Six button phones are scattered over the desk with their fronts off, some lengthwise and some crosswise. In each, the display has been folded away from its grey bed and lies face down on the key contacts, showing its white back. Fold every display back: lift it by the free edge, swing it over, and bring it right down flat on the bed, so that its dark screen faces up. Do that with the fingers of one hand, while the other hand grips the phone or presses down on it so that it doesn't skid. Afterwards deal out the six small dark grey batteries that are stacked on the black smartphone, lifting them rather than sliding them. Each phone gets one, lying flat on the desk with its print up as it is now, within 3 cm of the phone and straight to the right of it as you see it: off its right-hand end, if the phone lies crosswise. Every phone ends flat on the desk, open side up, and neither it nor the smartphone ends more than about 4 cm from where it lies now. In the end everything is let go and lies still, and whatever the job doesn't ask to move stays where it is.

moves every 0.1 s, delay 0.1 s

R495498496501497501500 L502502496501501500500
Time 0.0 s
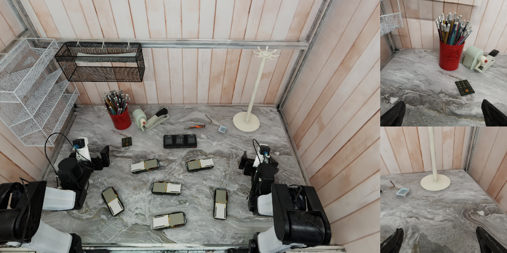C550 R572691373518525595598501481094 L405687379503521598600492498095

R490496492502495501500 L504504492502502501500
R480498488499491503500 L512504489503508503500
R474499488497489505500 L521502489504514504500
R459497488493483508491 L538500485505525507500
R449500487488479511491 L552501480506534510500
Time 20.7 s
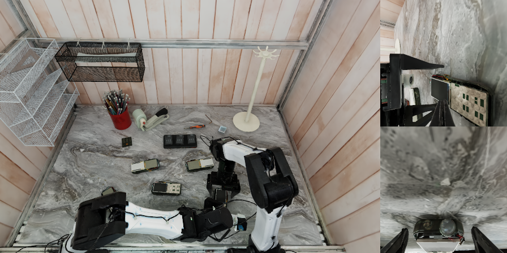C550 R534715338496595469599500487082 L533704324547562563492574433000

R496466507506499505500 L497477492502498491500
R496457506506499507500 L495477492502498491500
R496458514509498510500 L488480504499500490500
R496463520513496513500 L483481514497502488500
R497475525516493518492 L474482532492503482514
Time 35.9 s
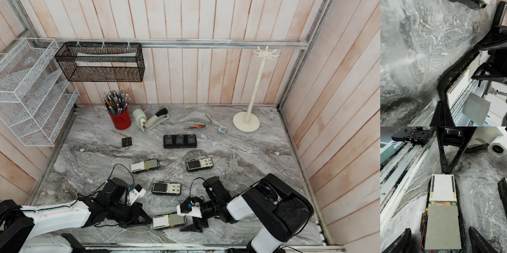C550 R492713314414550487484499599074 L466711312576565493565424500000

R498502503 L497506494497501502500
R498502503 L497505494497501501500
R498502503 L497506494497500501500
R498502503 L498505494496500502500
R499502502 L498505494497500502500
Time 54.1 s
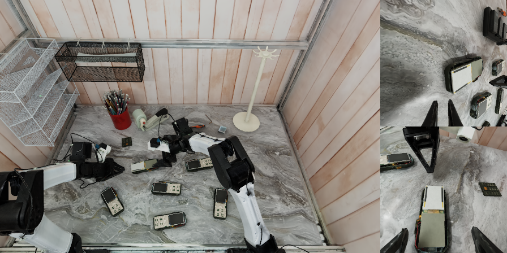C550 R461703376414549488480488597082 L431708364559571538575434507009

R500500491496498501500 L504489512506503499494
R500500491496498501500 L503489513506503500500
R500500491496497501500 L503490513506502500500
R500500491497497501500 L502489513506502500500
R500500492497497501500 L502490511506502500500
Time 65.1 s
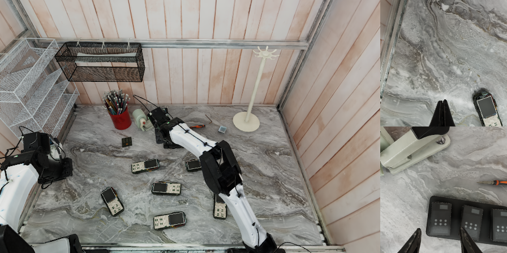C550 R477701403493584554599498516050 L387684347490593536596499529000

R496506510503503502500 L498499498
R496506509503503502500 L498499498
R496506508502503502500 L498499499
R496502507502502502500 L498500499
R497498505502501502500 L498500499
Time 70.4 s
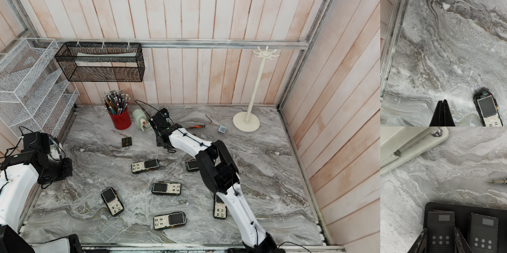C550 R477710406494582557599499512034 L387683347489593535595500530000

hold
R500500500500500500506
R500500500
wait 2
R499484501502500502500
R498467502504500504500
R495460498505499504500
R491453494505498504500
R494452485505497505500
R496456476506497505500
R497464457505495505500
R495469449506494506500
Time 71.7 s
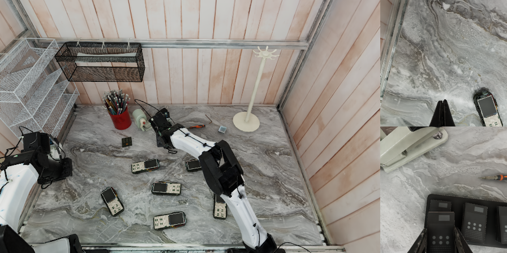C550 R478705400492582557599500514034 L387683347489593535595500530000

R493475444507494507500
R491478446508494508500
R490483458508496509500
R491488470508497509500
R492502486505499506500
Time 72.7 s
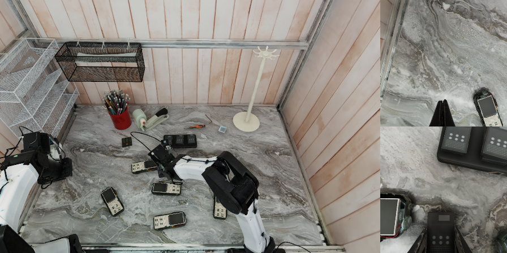C550 R479714372487582555597499524034 L387683347489593535595500530000

R491497503500501500500
R498498505499502500500
R502498504
R502498503
R500498501
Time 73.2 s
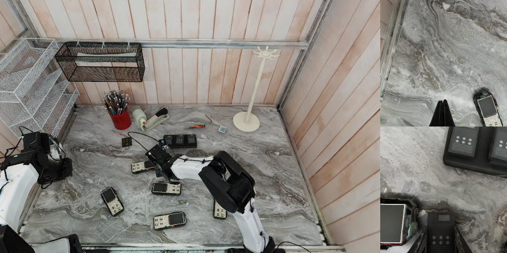C550 R476715373487582556597499524034 L387683347489593535595500530000

R500498501
R500498501
R500498501
R500498501
R500498501
R500498501
R499498500
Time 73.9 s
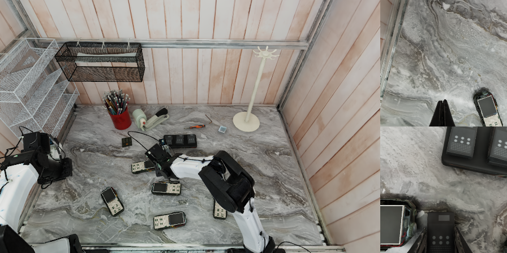C550 R477715374488583555597499523034 L387683347489593535595500530000

R499498500
R498498500
R498498500
R498498500501500501514
R498498501501500501509
R499498501
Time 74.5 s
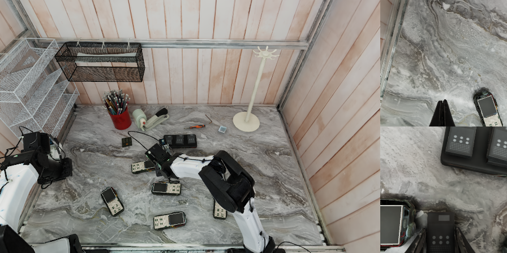C550 R477715374488583555597499523042 L387683347489593535595500530000

R499498501
R499499501
R499498501
R499498501
R497488499501497504500
R494478497501493508500
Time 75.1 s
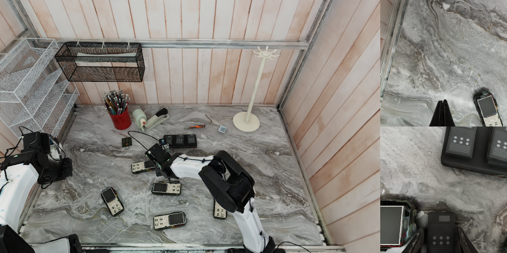C550 R476714374488583555597499523044 L387683347489593535595500530000

R494468498501495509500
R495459500502497509500
R500460507504501507500
R507466512504504504500
R515485520501506500500
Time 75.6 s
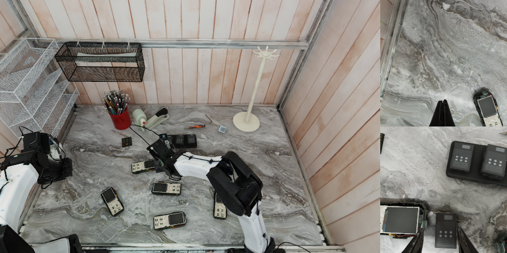C550 R475706375480580557597507524044 L387683347489593535595500530000

R521499526498509497500
R524500533496511496504
R526503535495512496500
R527503536494512495505
R526501535493512495500
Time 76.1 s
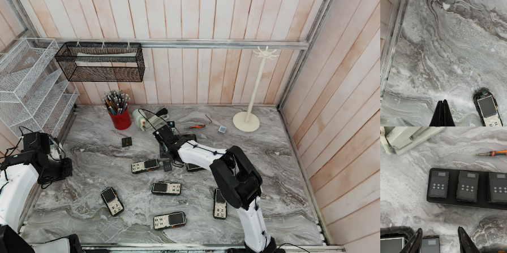C550 R482701389487579559599508511048 L387683347489593535595500530000

R521503535493510495500
R518507533492509494500
R515517523491507493500
R512524515490505493500
R511528503490503493500
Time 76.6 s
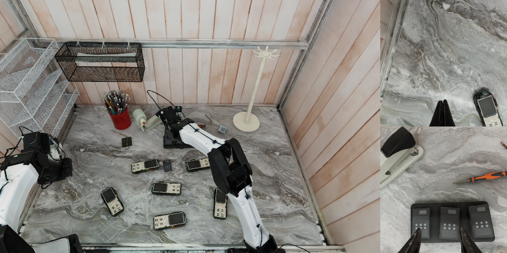C550 R488700407496581558600507498049 L387683347489593535595500530000

R509528497491502493500
R506524493492501494500
R504520494494500495500
R503515495496500496500
R503511496496500497500
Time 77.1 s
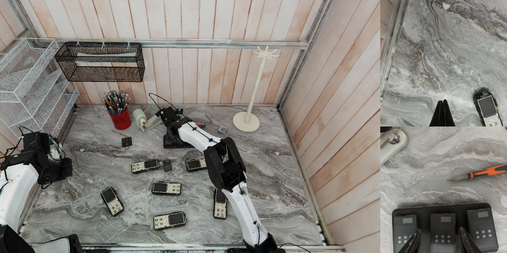C550 R490707408501586552600502495049 L387683347489593535595500530000

R503508497497500497500
R503508497497500497500
R503508496497500497500
R503508496497500497500
R503507496498500498500
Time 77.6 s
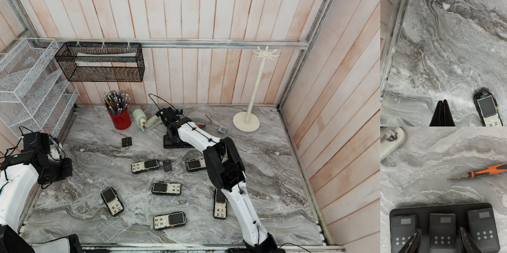C550 R490708408502586551600501495049 L387683347489593535595500530000

R502504497
R501501499
R501501499
R501501499
hold
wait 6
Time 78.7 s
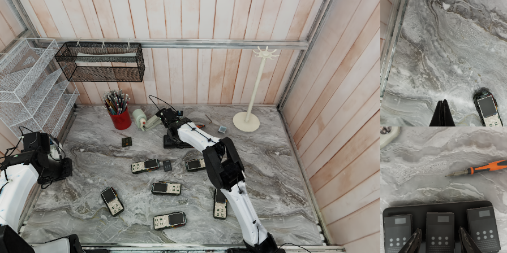C550 R490710407503587549600499495049 L387683347489593535595500530000

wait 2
R500500500
hold
R499499501500500500480
R498497502501500500480
R498497502501500501490
R498497502501500501495
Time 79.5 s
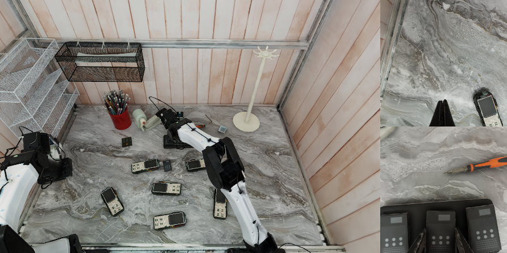C550 R491711406504587548600499495035 L387683347489593535595500530000

R498497502501500501495
R498497502501500501495
R498497502501500500505
R498497502
R498497502
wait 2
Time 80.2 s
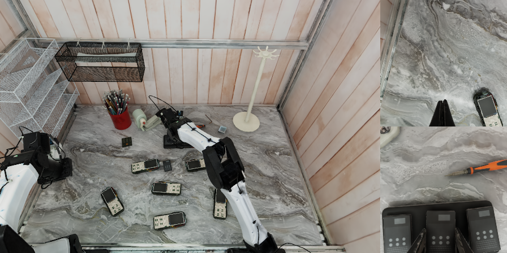C550 R491710407503587549600499495035 L387683347489593535595500530000

hold
R500502499
R500502499
R500502499
R501503499
R501503498
R501503498
R501503499
R501503499
R500486500502500502500
R499468502504500504500
R495460499505499504500
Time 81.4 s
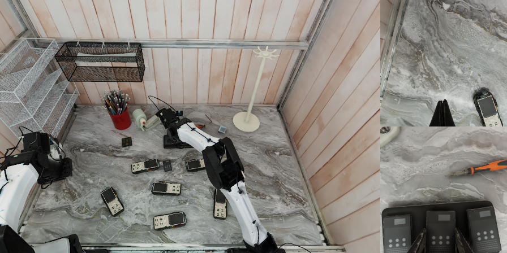C550 R490710407504587549600499495035 L387683347489593535595500530000

R492453495505498504500
R494454489506498505500
R497458483506499505500
R505469468506500505500
R510478458505501505500
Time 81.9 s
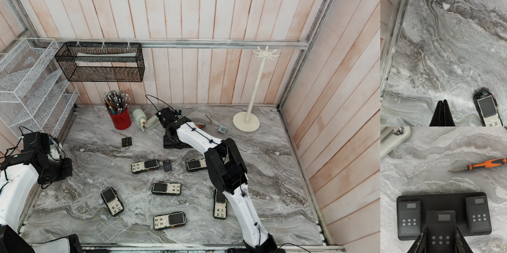C550 R490704401502587550600499497035 L387683347489593535595500530000

R512483448505501505500
R510481446507501507500
R509479445508502508500
R509480445509502509500
R509482446508503509500
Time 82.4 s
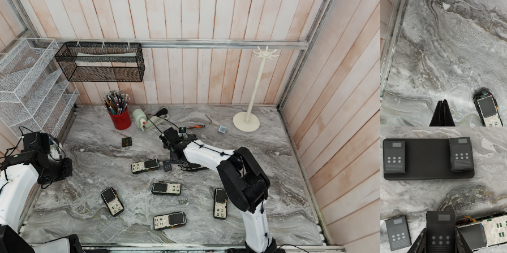C550 R496704375502587548600498499035 L387683347489593535595500530000

R511486445507503508500
R511490448506504508500
R512493451505504507500
R510499462504505507500
R508504472504505507500
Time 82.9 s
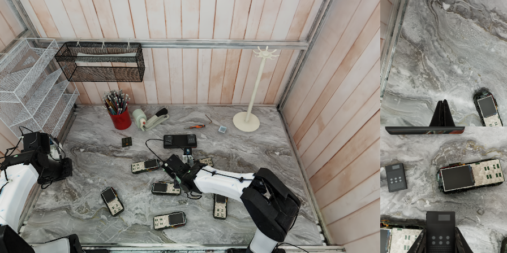C550 R500703351498586551600502501035 L387683347489593535595500530000

R507516485503505504500
R507525492502504502500
R501519500501503500500
R496514504500503499500
R493508504500502499500
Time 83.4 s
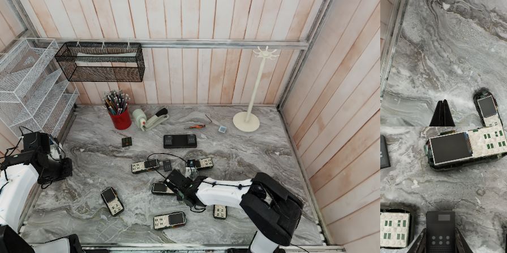C550 R503712344501587550600500498035 L387683347489593535595500530000

R490503504500501500500
R495499506501502501500
R501499507501503501500
R504498506501503501500
R503498505501503501500
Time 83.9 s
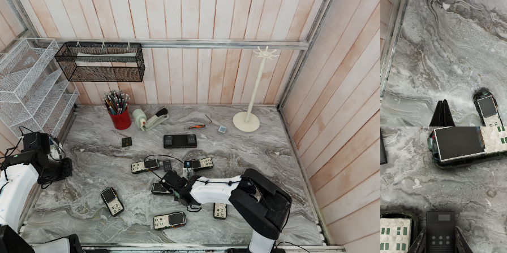C550 R501714344502587549600498498035 L387683347489593535595500530000

R502498504501503501500
R502498504501503501500
R503498504
R503498503
R503498503
R501498502
R501499501
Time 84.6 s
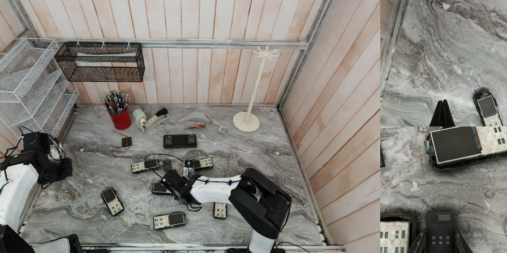C550 R501714345503587549600499496035 L387683347489593535595500530000

hold
hold
R500499500500500500514
R500499500500500500509
hold
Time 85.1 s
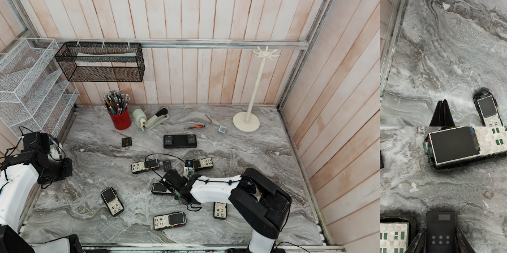C550 R501714345503587549600499495043 L387683347489593535595500530000

hold
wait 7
R498488501502500503500
R496477502504500505500
R494471501502497506500
R494471499500495505500
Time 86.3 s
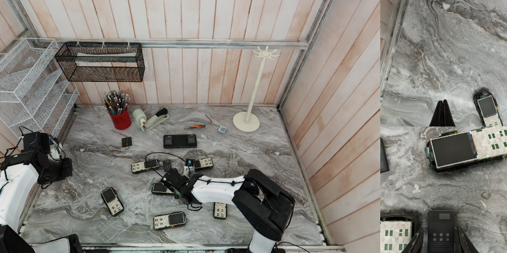C550 R501711346501586551600501495044 L387683347489593535595500530000

R496477504499495503500
R499484508497495501500
R499495524496494499500
R497502537496493499500
R498506545494492498500
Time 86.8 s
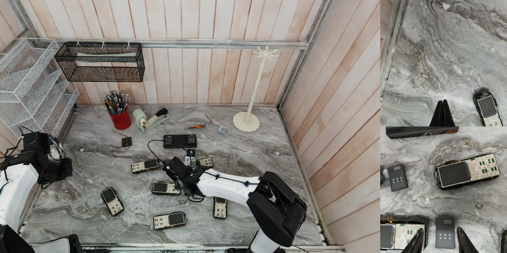C550 R501701353497585552600506496044 L387683347489593535595500530000

R499509546493490496500
R497505548493488497500
R495502549493488498500
R495503550492488498505
R495506549491488498505
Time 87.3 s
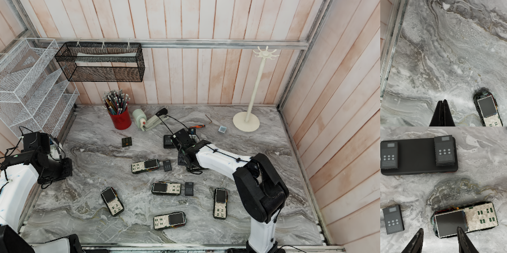C550 R503700376497587549600504499045 L387683347489593535595500530000

R496508547490488498500
R497510545490488498500
R497513540489488498500
R497516535489489498500
R496523523489490498500
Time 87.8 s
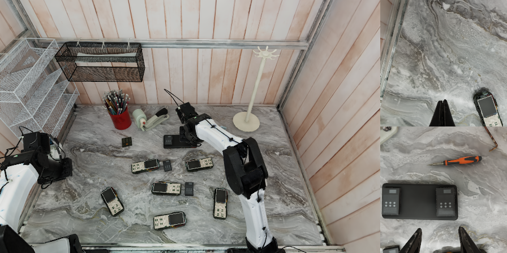C550 R503698401494589545600504505049 L387683347489593535595500530000

R496529513490491498500
R497532501490492497500
R496533496491494498500
R498529496492497498500
R500525498494500497500
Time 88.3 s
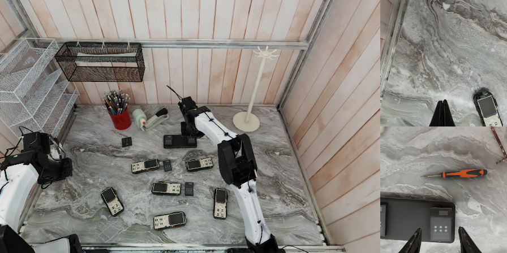C550 R504704408496593538600501509049 L387683347489593535595500530000

R499520499496500498500
R499517498497500498500
R499515498497500499500
R499514498497499500500
R498514498497499500500
